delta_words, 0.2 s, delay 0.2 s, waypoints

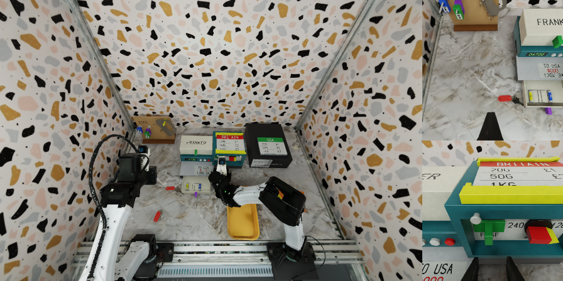R 64 806 484, 1 28 96, 100 1 -2, 30. L -247 656 366, 0 71 70, 100 0 0, 0. Camera 905, 1 78 63, 100 -2 0

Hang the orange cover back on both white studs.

R right 50 near 20 tipnear 10 cw 2 tipright 8 open 4 L away 1 tipaway 0
